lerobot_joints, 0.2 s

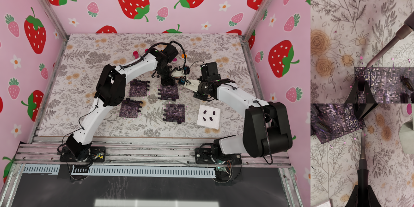R joints 15 79 41 -22 0 -60, 313 -226 70, 51 14 -85, 83 -32 45, 15. L joints -43 146 130 -55 16 40, 380 -109 21, 3 -39 -92, -100 -7 0, 9. Camera -168 -40 832, 46 2 -89, 2 -100 -2
{"right_j1.pos": 14.9, "right_j2.pos": 78.5, "right_j3.pos": 41.4, "right_j4.pos": -21.7, "right_j5.pos": 0.1, "right_j6.pos": -60.1, "right_grip.pos": 15, "left_j1.pos": -43.1, "left_j2.pos": 146.4, "left_j3.pos": 129.6, "left_j4.pos": -55.4, "left_j5.pos": 16.1, "left_j6.pos": 40.4, "left_grip.pos": 9}

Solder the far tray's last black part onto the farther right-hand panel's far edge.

{"right_j1.pos": 15.4, "right_j2.pos": 79.7, "right_j3.pos": 41.1, "right_j4.pos": -20.7, "right_j5.pos": 0.1, "right_j6.pos": -59.2, "right_grip.pos": 0, "left_j1.pos": -43.0, "left_j2.pos": 146.6, "left_j3.pos": 128.8, "left_j4.pos": -55.2, "left_j5.pos": 16.2, "left_j6.pos": 40.4, "left_grip.pos": 0}
